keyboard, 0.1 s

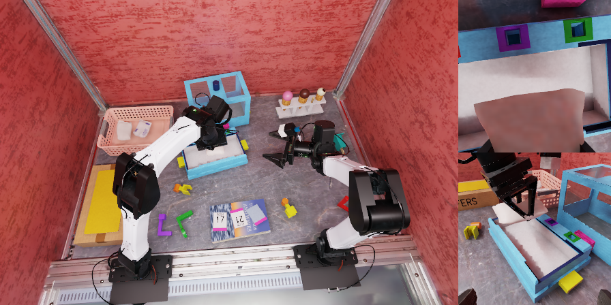R 127 721 475, -93 22 30, 31 -1 95, 88. L -75 756 509, 6 94 32, 98 -12 16, 52. Camera 887, -2 85 53, 100 2 0

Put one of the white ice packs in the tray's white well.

L> d15 f9 w6 x6
